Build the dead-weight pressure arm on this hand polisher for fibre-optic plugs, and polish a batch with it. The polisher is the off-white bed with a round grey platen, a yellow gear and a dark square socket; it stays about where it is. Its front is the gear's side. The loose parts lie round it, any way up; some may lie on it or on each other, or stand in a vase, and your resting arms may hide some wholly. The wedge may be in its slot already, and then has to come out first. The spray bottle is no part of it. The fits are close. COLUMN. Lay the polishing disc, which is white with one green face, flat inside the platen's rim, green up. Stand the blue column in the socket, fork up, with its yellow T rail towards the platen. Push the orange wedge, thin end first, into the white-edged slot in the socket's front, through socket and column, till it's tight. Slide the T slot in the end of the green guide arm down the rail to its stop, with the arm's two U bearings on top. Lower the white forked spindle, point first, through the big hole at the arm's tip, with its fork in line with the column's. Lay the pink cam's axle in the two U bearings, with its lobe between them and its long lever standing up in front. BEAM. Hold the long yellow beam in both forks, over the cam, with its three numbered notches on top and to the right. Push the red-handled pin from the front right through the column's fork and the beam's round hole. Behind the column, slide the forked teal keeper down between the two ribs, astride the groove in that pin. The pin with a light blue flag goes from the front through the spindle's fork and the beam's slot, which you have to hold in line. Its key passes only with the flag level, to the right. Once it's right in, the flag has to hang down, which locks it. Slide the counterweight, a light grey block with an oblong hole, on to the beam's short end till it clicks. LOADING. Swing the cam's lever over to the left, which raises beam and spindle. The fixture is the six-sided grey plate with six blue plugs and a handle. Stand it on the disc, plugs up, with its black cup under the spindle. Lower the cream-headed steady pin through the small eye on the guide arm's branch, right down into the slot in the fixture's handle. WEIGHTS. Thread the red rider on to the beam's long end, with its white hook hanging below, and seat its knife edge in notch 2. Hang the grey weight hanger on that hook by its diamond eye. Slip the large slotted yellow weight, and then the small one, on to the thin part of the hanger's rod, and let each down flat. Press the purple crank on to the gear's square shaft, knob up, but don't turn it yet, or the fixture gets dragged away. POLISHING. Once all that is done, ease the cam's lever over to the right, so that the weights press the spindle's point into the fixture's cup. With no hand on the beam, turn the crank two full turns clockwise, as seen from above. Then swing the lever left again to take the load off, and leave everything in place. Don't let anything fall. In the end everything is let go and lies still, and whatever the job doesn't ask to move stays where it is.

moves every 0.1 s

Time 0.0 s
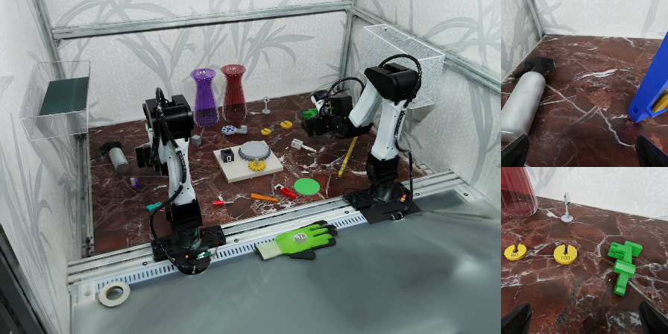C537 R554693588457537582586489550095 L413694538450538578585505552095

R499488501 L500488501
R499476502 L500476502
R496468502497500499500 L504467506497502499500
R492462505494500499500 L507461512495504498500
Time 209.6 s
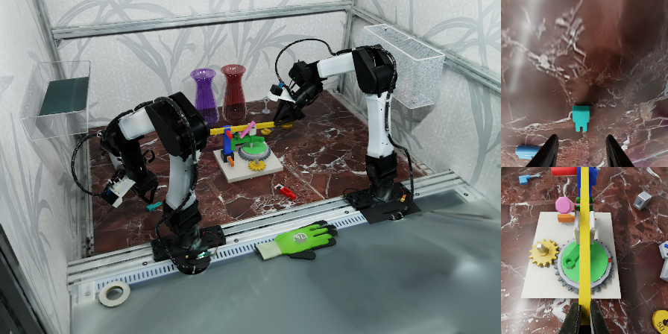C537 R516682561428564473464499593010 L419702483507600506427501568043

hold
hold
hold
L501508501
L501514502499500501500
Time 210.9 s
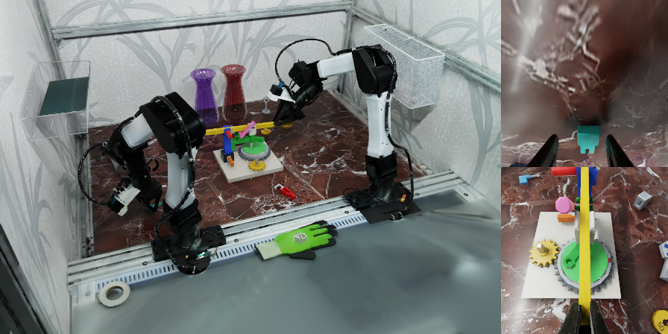C537 R516682561428564473464499593010 L421710483509600505426503567043

L495508503499501504500
L495506503499501504500
L494503503500501504500
L494501502500500504500
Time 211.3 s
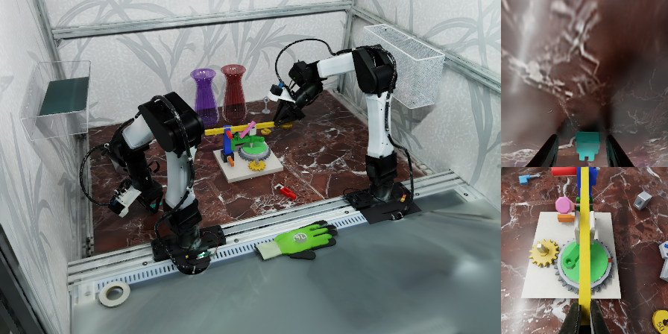C537 R516682561428564473464499593010 L421712483508600504426503567043

L495501501500500503500
L495500501500501503500
L495500501500501503500
L496500501
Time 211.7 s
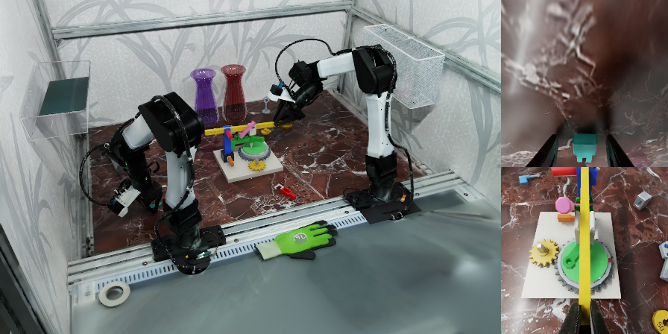C537 R516682561428564473464499593010 L421712483507600504426502567043

L497500500
hold
hold
hold
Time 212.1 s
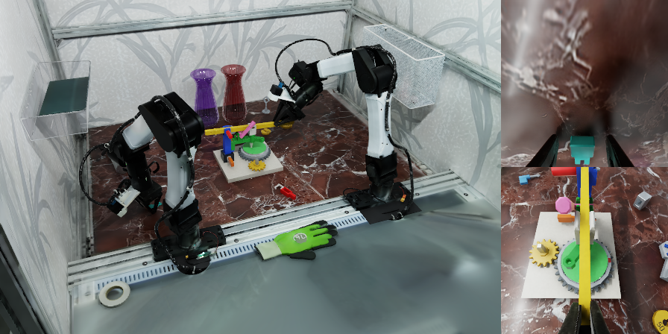C537 R516682561428564473464499593010 L420712483505600504426501567043

L500499501500500500460
L501499501500500500460
L500499501500500500478
L500499500500500500482
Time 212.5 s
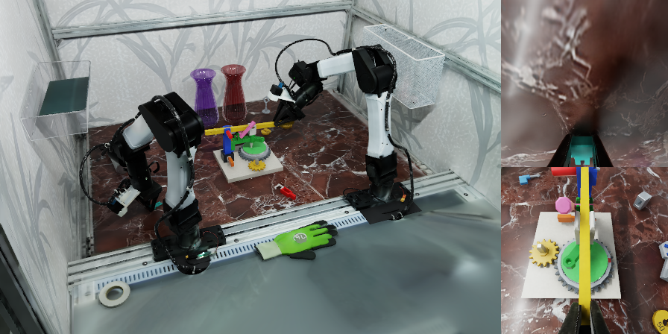C537 R516682561428564473464499593010 L420712484505600504426501568019

L500499500500500500482
L500499500500500500482
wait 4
L500496500
L500493499
L496479507501504504490
L491466515502508508490
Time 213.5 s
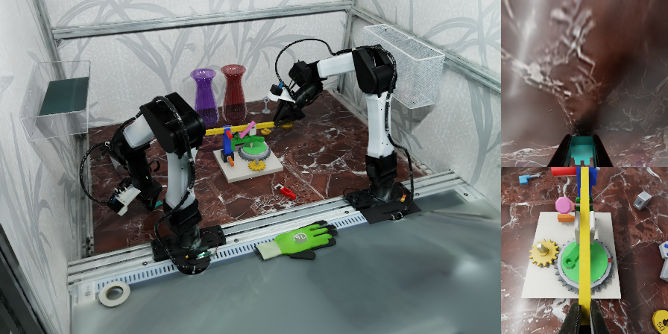C537 R516682561428564473464499593010 L420709484504600504427500569019

L487462525504514513490
L486466528504517515490
L490473529503519515490
L490474531503519516490
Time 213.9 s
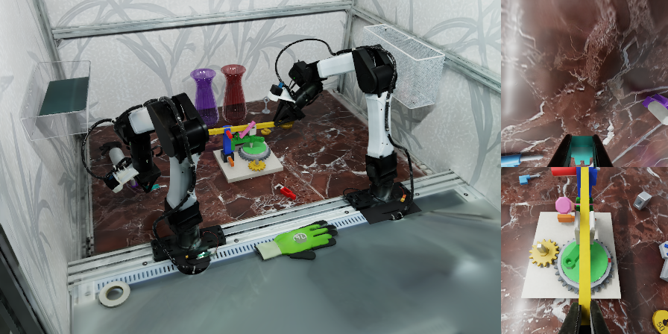C537 R516682561428564473464499593010 L417699493491599509442488580019

L489471535505519518490
L488468538507519519490
L490465540508519520490
L491463543509519520490
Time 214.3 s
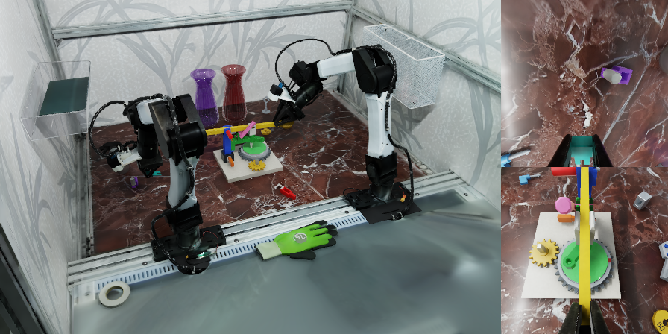C537 R516682561428564473464499593010 L417691503479596516462477590019

L494460545510519521490
L496458545511518521490
L499456545512518521490
L501454545513517521490
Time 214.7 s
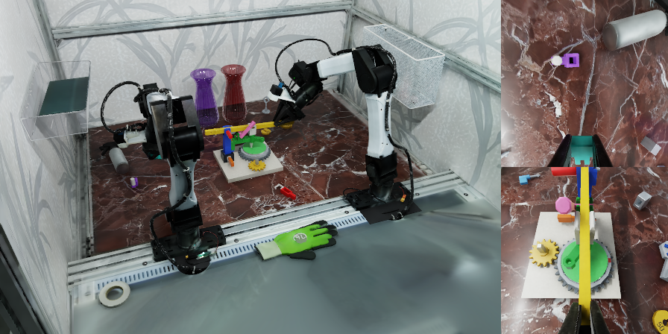C537 R516682561428564473464499593010 L420682515468590529486466593019

L505453545513517522490
L507452546514517522490
L510452545514517522490
L511452545515517521490
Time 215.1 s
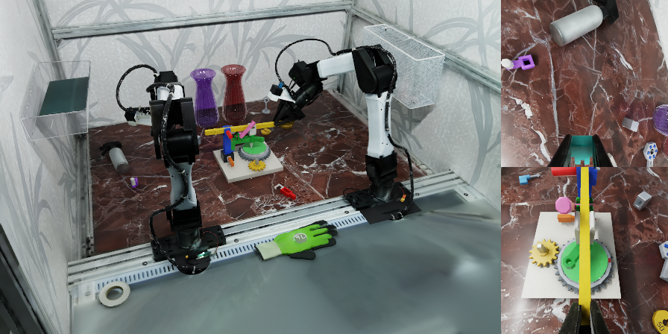C537 R516682561428564473464499593010 L425672526460581543512458590019

L514452544515517521490
L517453544516517522490
L518456541515516521490
L516460537514513519490
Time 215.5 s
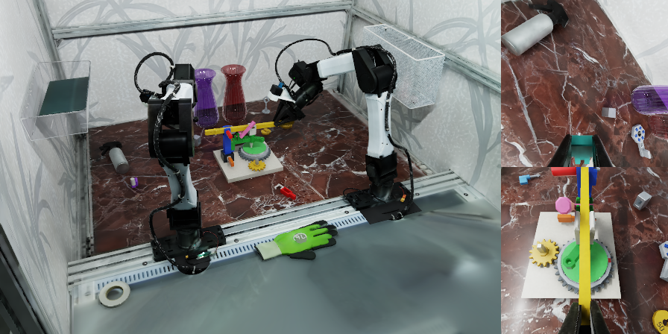C537 R516682561428564473464499593010 L432665535457571556534455583019

L512464532513510516490
L506470525512506512490
L505474523511505510490
L506477521510505509490
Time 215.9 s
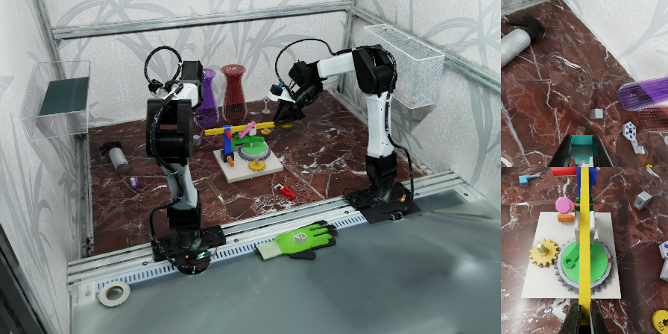C537 R516682561428564473464499593010 L436660540456563564547455576019

L508480520509505509490
L507483518508504508490
L506486517507504507490
L505488516507503506490
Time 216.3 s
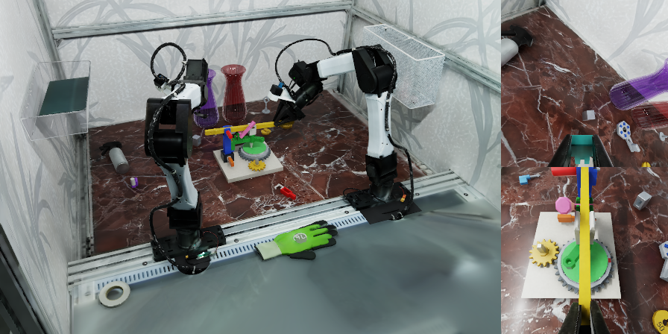C537 R516682561428564473464499593010 L439657543455557569555456571019

L506489516506503506490
L506490516506503506490
L504492514506503505490
L501492512505501503490
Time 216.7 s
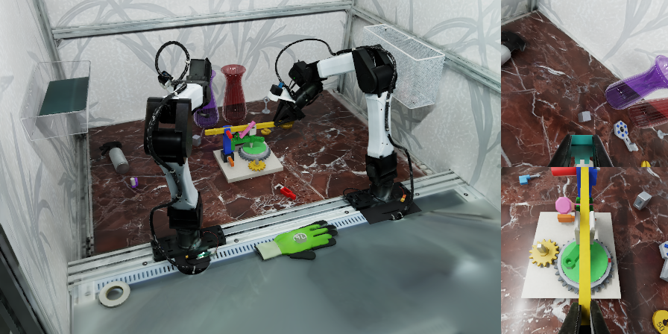C537 R516682561428564473464499593010 L441656545455554571558457569019

L500494510505501502490
L500494509505500502490
L500494509505500502490
L500494509504500502490
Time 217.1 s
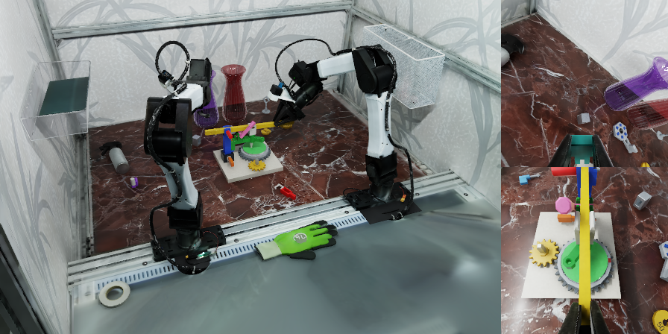C537 R516682561428564473464499593010 L441655546455553572559457568019

L500496508504500501490
L500497505
L500496503
L500498501
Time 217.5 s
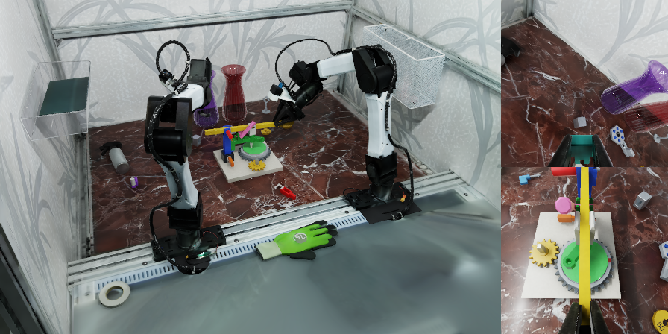C537 R516682561428564473464499593010 L441654548454550574559455567019

hold
hold
L513499506501505506490
L525498513502510513490
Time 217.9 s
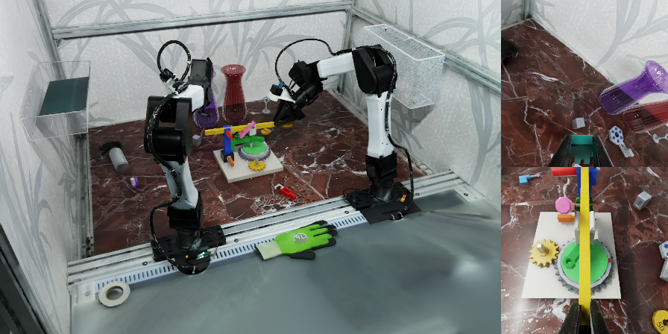C537 R516682561428564473464499593010 L441654548454549574560456566019

L535499517503513518490
L535500519504513521490
L533502516505511523490
L532501513506511523490
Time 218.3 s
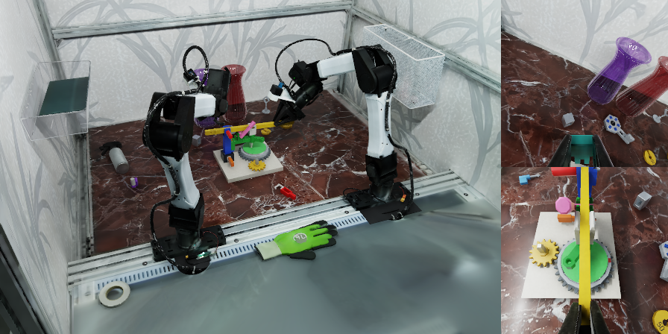C537 R516682561428564473464499593010 L456658553459539583580471553020

L533501509507510524490
L533499506507509524490
L522495505507506517490
L514492503506503512490
